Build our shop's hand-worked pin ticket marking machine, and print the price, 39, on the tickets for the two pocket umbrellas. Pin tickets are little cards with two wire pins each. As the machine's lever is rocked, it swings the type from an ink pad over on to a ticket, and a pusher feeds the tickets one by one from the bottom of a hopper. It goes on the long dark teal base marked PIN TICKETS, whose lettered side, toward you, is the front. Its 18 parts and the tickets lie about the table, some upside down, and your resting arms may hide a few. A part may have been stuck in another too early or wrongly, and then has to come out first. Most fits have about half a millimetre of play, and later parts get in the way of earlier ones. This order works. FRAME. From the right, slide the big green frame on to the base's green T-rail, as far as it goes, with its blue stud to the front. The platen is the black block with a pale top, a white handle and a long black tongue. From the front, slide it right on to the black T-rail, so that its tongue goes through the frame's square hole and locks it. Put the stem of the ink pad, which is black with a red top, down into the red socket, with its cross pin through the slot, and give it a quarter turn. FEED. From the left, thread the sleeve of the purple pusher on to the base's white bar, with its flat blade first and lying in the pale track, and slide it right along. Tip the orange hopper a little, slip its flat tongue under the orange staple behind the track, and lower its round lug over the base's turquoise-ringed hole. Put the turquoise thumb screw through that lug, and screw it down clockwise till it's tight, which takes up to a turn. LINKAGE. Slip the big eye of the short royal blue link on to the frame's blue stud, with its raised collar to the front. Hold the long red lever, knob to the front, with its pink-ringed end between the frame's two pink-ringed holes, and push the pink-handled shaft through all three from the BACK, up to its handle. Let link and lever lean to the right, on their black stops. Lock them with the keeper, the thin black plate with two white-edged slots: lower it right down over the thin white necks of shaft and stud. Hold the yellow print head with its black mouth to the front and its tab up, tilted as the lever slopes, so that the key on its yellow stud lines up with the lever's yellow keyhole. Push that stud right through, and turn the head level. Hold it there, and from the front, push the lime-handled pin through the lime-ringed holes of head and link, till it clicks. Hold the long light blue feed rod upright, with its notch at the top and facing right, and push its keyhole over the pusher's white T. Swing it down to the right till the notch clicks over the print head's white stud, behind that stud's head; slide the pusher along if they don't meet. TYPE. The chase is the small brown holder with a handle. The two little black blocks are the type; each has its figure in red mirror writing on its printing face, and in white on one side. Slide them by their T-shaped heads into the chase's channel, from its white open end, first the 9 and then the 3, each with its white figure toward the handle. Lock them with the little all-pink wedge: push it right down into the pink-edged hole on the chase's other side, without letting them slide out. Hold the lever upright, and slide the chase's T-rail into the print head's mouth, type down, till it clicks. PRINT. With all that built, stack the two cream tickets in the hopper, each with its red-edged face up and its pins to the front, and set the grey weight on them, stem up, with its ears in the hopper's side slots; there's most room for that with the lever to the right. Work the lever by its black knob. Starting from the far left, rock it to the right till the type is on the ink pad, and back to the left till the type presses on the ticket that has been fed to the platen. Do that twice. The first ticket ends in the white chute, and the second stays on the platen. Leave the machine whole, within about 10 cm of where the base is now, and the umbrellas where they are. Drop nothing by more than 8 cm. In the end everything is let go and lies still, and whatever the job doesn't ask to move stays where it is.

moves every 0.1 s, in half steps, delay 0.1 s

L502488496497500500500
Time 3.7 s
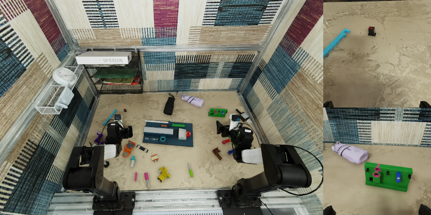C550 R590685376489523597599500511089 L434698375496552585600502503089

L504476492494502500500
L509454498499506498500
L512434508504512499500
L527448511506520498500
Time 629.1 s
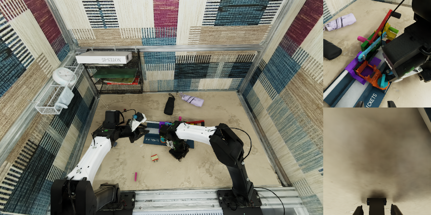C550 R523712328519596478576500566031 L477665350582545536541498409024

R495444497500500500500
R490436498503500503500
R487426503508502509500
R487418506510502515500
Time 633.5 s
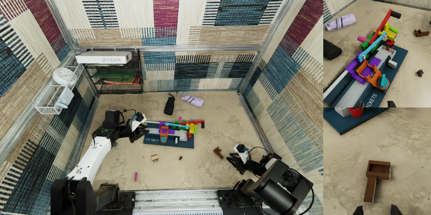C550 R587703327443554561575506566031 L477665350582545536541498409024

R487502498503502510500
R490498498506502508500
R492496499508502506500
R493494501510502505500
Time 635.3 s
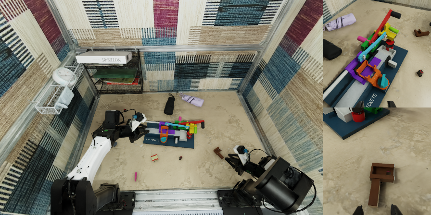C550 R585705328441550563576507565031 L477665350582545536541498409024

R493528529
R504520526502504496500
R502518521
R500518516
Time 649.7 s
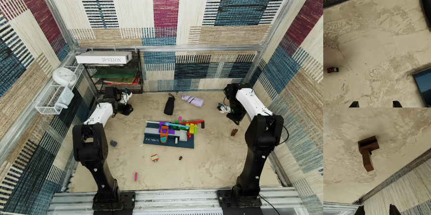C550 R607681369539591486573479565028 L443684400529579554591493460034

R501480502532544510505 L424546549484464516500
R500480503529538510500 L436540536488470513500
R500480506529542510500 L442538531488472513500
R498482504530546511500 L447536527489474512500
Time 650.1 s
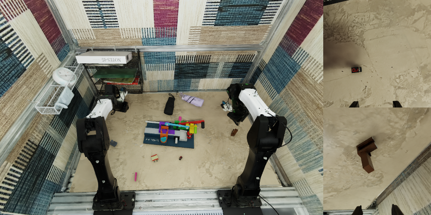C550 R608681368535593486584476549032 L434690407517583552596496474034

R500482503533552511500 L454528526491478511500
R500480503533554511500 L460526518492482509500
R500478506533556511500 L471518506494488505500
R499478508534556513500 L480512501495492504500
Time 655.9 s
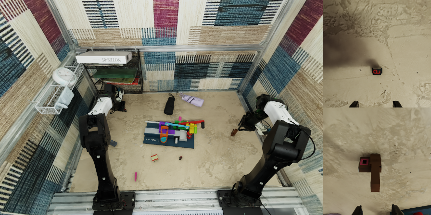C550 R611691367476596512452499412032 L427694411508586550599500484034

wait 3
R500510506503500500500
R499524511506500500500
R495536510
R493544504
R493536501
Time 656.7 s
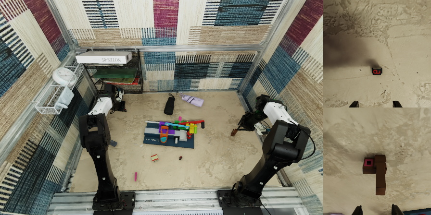C550 R611693368476596515452502412032 L427694411508586550599500484034

R494532502
R494530500
R492534496
R490534495494500502500
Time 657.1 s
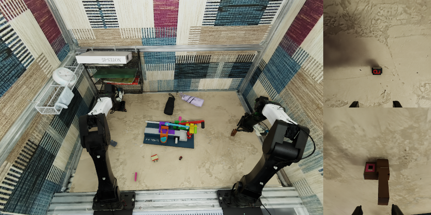C550 R612696369477596517451503413032 L427694411508586550599500484034

R489534493494498502500
R488534492494498502500
R487528490494498502500
R488522492494498502500
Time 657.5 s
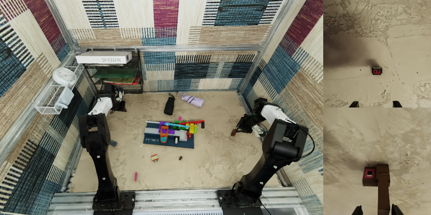C550 R612699368476596516451503413032 L427694411508586550599500484034

R489518493
R489516493
R489516493
R489516493494498502495
R491514492496498501495
R494510492496498501490
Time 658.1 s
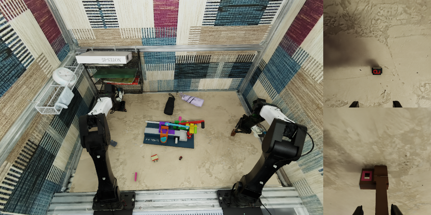C550 R610701368476596514451501413028 L427694411508586550599500484034

R497504497498500501490
R500500500500500500490
R500500500500500500492
R500498500500500500495
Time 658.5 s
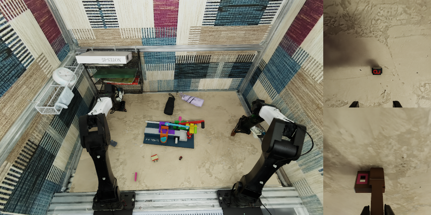C550 R610701368475596514452500413014 L427694411508586550599500484034

hold
hold
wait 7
R500500500500500500495
R500500500500500500495
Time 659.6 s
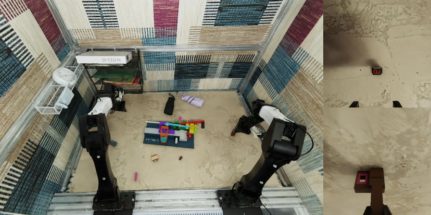C550 R610701368475596514452500413012 L427694411508586550599500484034

R500500500500500500494
R500500500500500500495
R500500500500500500495
R500500500500500500505
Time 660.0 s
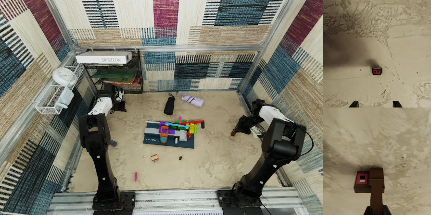C550 R610701368475596514452500413012 L427694411508586550599500484034

hold
hold
hold
R499482496 L501508502490500501500
R499464493497500500500 L503516503480502501500
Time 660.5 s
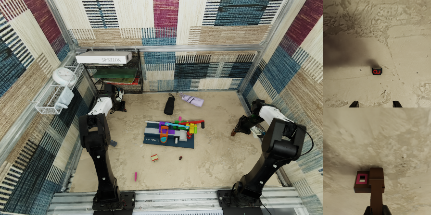C550 R610701368475596514452500413012 L427694411508586550599500484034

R496446498499498498500 L505518512473502502500
R495430512503496495500 L507538518469502503500
R487420524509492489500 L510564502460502505500
R480412530512488487500 L508574488457502505500
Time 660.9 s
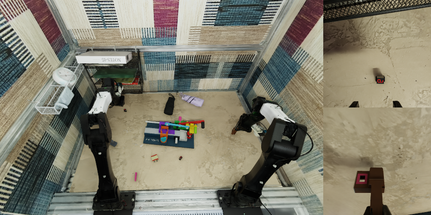C550 R609694369475596513453500412012 L426690417508588547599500484034

R486428520511492488500 L510566478463502505500
R488422523514492486500 L512558477467502504500
R489416525516492484500 L513552481473504505500
R484400534521490482500 L512552490474504506500
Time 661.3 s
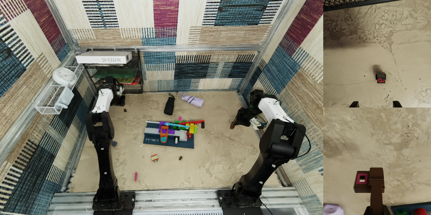C550 R605686374478596515459505409012 L427693418507592538599499484034

R489416527518492485500 L511554488475504505500
R484422527523492483500 L509552489478504505500
R477426532524490482500 L510552494483504504500
R469416544533488480500 L512554498485504504500
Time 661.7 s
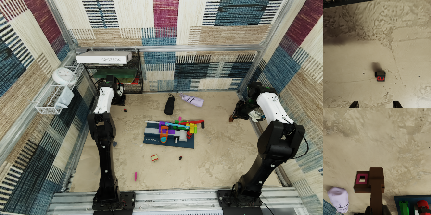C550 R600677379482596521465514407012 L427693417506594532599499484034

R481424540530492483500 L511556501485504504500
R476432543534492484500 L513558502488504505500
R469440553538490483500 L511558504488504505500
R459444560541488481500 L512560505491504505500
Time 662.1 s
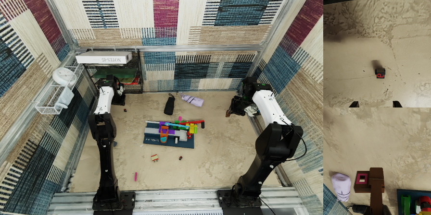C550 R594672384486595528473524407012 L426692416506595531599499484034

R444450563545486483500 L512560505491504505500
R442460562547486484500 L512560505491504505500
R441470560547488484500 L512558505491504502500
R437468561548488486500 L514558504491504502500
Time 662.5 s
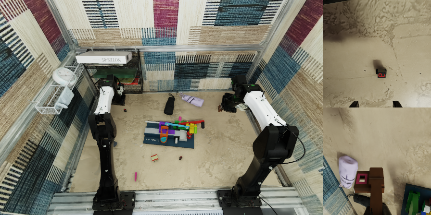C550 R582671390487591540485538409012 L426692416505595530599500484034

R432464562551488489500 L515558506491504502500
R433458560552490490500 L515558506491504502500
R430450554554490493500 L515558506493504501500
R426446549554490496500 L515558506492504499500
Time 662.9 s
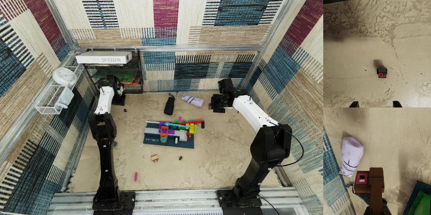C550 R568674395486585551496551414012 L426692416504595530599501484034

R422442545556490498500 L515558506492504499500
R450440540547496500500 L515556506492504499500
R452438533547498502500 L515558506492504499500
R445434528548498504500 L515558506492504499500
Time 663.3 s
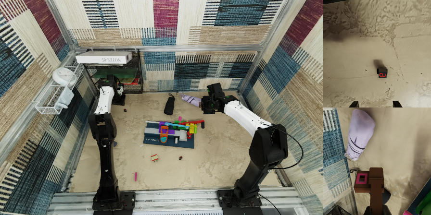C550 R556674397483578561503562421012 L426692416504595530599501485034

R429436521551494504500 L515558506492504499500
R442434521545496507500 L515558506492504499500
R443430517546496508500 L517558504492504499500
R445426512549498511500 L515558506492504499500
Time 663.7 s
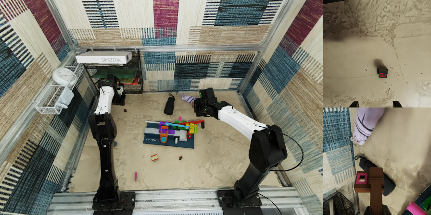C550 R544674396478570568507570429012 L426692416504595530599501485034

R433424504552496511500 L515558506492504499500
R444426505544496512500 L515558506492504499500
R444420502544498515500 L515558506493504498500
R448416497547498518500 L518558506493506498500
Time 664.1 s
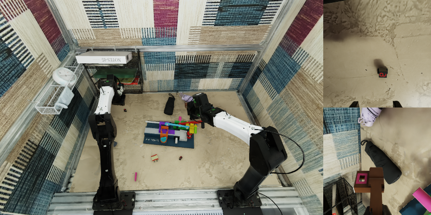C550 R534674394472561574510578438012 L426692416504595530599501485034

R437416488550498518500 L518558506493506498500
R448420491544498518500 L517558504492504499500
R451416489544498521500 L518558506493504498500
R455412483543500524500 L515558506493504498500
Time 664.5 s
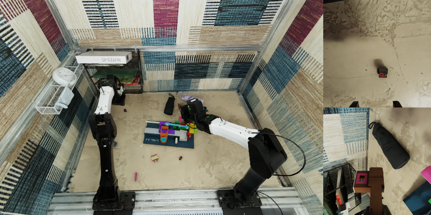C550 R523672389465552578510585448012 L426692416504595530599501485034

R446410470546498527500 L518558506493506498500
R454412476539498525500 L516556507493506498500
R460412474540498529500 L516556507493504498500
R464410470541500530500 L516556507493504498500
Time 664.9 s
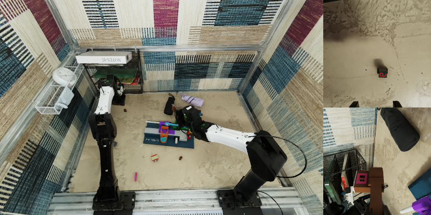C550 R514670382458541581507590457012 L426693416504595530599501485034

R458412457541498533500 L516556507493504498500
R448414445541494536500 L516556507493504498500
R452412443541494539500 L516556507493504498500
R467412452538498539500 L516556507493504498500
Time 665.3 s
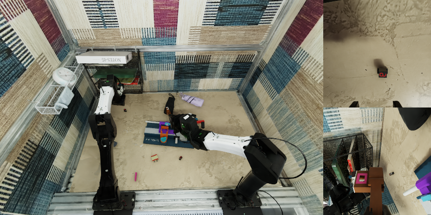C550 R505670372450530581502594467012 L426693416504595530599501485034

R471418451536498540500 L516556507493504498500
R478424453534500540500 L516556507493504498500
R481436453529500538500 L516556507493504498500
R491440474523502530500 L516556507493504498500
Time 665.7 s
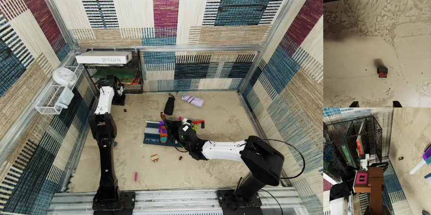C550 R499667363443516581493597476012 L426693416504595530599501485034

R497450481519502526500 L516556507493504498500
R500462484517502523500 L516556507493506498500
R499474477514502520500 L516556507493504498500
R496478477513500518500 L516556507493504498500
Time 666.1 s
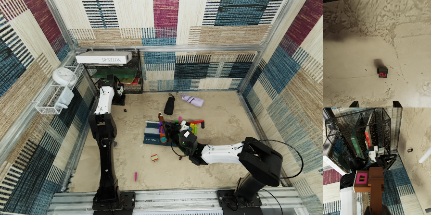C550 R497665359441509580488597480012 L426693416504595530599501485034

R500474482511502517500 L516556507493504498500
R505468490511502517500 L516556507493504498500
R505470490511502517500 L516556507493504498500
R504474489510502515500 L516556507493504498500
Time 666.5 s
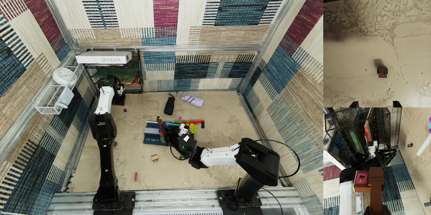C550 R496666356440506580486597482012 L426693416504595530599501485034

R501480486509502514500 L516556507493504498500
R502478487509502514500 L516556507493504498500
R506476495509502514500 L516556507493506498500
R508474501509504514500 L516556507493504498500
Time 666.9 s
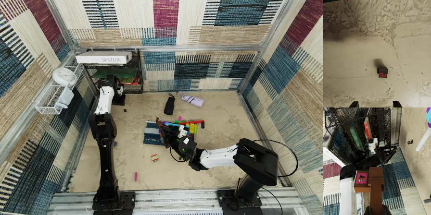C550 R495667354439505579485597482012 L426693416504595530599501485034

R510472502508504512500 L516556507493504498500
R510474502508504512500 L516556507493504498500
R510474502508504512500 L516556507493504498500
R507474502506504510500 L516556507493504498500
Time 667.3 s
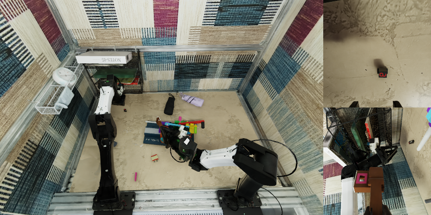C550 R496666354439503579483597483012 L426693416504595530599501485034

R504478502506502508500 L516556507493504498500
R503484500504502505500 L516556507493506498500
R500490500 L516556507493504498500
L516556507493504498500
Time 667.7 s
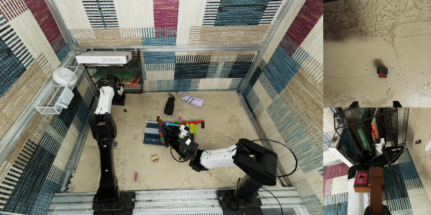C550 R496664354440499580479597485012 L426693416504595530599501485034

L516556507493504498500
L516556507493504498500
L516556507493504498500
R500500500 L500500500500500500500
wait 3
R512490490501504504500 L500500494503500500500
R522480479502506512500 L498498488506500500500
R533470467503508516500 L498498486510500499500
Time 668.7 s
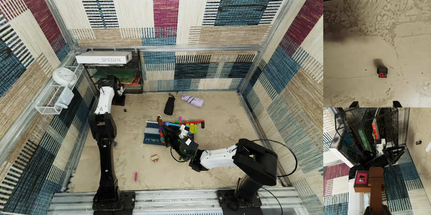C550 R497664353441500581480597485012 L426696415504596528599501485034

R539454462506508519500 L497474490517500499500
R543444461505510522500 L498456510527500498500
R543444461505510522500 L501452526534502497500
R541452462504510520500 L505462530536502496500
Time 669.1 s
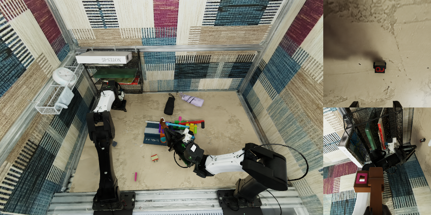C550 R502658346443494582473596489012 L426699413504595532599501484034

R538462468503508519500 L505474527532504494500
R532472476502508514500 L505474525527504495500
R526476481500506513500 L504470523525502495500
R521480482502504512500 L503464519523502496500
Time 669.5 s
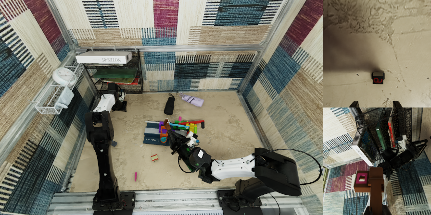C550 R506654341446489583467594491012 L428703414506591540599501483034

R520482483501504510500 L503462513520502496500
R518484485501504510500 L502460512520502496500
R515484487501502507500 L501462510517502496500
R515484487501502507500 L501466507515502496500
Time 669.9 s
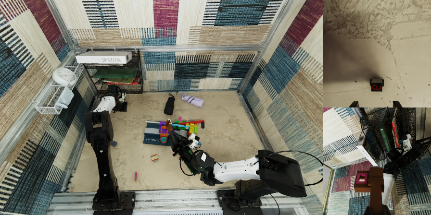C550 R508652338448486584463593492012 L428704415507589545598501483034

R514486486501502507500 L501470504515502496500
R511488488 L501470502513500497500
R509494492 L498466501510500497500
R509496498 L497458505512500498500
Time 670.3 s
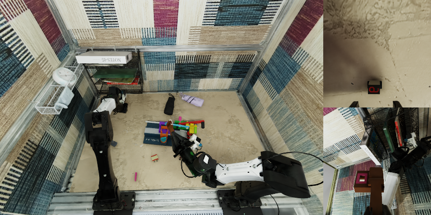C550 R509650336448485584461592492012 L429706415508588546598500482034

R507496499 L498456507510500497500
R506496498 L498458504509500498500
R506496498 L498458501507500496500
R504498499 L496464501506500498500
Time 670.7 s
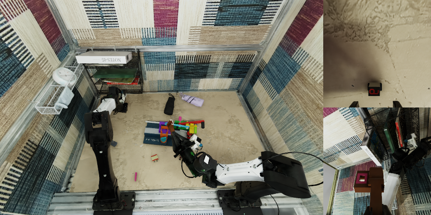C550 R509650336449485585460592493012 L429703416509587549598500482034

L496476498
L495496497
L493508495
L496510495
